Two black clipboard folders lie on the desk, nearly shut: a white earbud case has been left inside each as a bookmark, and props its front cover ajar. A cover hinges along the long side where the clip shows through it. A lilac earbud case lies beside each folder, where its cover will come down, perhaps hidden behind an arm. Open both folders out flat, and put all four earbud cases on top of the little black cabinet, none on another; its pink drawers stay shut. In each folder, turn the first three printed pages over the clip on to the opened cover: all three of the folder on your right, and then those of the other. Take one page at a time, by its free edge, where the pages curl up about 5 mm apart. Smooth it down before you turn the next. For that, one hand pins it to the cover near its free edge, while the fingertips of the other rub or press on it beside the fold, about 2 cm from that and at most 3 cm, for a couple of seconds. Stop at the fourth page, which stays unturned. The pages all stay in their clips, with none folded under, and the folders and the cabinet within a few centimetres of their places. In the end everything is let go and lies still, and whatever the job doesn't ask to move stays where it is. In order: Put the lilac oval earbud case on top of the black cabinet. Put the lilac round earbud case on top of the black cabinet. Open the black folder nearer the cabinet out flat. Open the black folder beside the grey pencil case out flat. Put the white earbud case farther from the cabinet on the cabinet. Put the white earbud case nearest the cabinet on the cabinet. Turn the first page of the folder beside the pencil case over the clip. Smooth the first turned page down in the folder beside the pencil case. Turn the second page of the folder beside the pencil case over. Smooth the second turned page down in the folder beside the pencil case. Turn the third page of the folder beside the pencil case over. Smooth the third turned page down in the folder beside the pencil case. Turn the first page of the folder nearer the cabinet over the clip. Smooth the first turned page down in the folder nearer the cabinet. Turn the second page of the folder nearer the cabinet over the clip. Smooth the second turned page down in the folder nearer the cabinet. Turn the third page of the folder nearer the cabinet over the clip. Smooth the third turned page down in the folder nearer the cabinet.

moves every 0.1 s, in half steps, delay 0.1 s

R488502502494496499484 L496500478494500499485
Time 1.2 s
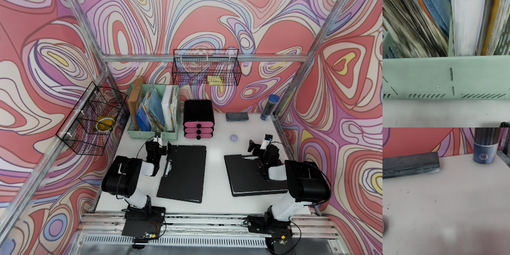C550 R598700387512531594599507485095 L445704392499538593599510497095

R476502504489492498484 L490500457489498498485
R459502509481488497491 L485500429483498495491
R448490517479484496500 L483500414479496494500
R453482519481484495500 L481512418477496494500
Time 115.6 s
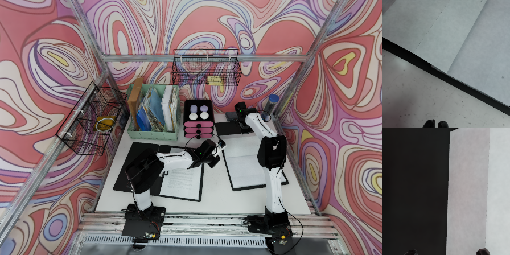C550 R586702413536588531513528405043 L532703364561568540555500417002

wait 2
R508498476
R514500453502502500500
R520488431506504501500
R521452435519504503500
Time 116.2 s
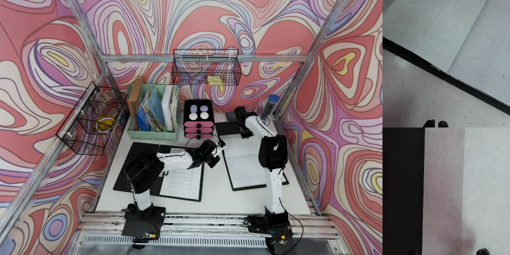C550 R587710405537590524513521403043 L532703364561568540555500417002

R523432447527504503500
R528434450527506503500
R527450446525506502500
R528462440520506500500
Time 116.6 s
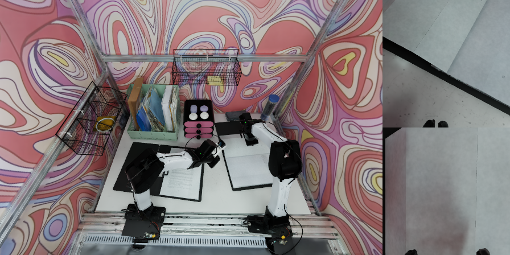C550 R591706390537589527511524404043 L532703364561568540555500417002

R520466464518504501500
R521462468518504501500
R524462461520504500500
R527466436516504499500
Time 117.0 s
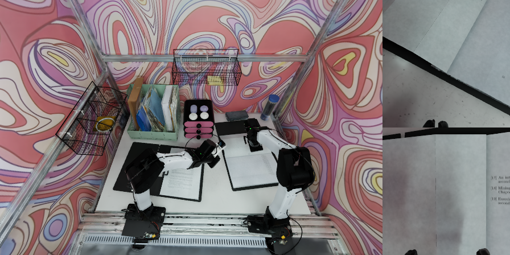C550 R594706381537588528509527404043 L532703364561568540555500417002

R521464458516504499500
R520464464518504499500
R523470457516504499500
R531474434514504498500
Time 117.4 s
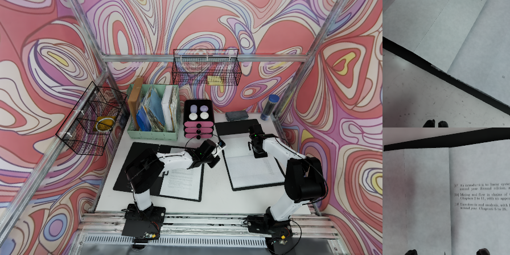C550 R597705369537588530507530405043 L532703364561568540555500417002

R524470455514504498500
R521470458514502498500
R522474453512500498500
R530478430510502498500
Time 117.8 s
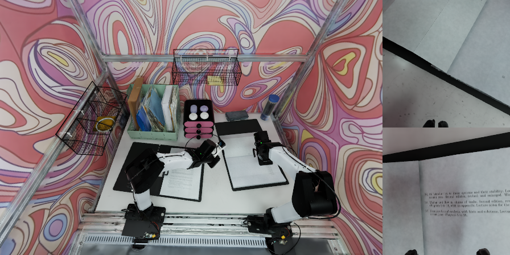C550 R600704360538587531504532405043 L532703364561568540555500417002

R522476453510500498500
R520478454510500498500
R519484446508498499500
R525488424508500499500
